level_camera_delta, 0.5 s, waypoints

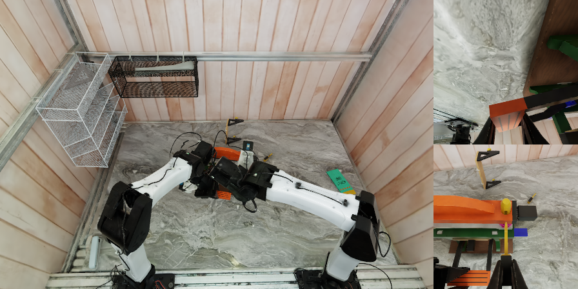R 95 669 426, 12 67 73, 99 0 -16, 10. L -1 793 408, 42 91 0, 16 -7 98, 29. Camera 887, 0 78 63, 100 0 0

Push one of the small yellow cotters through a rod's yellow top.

R502501512500500500490 L501502500499500499494
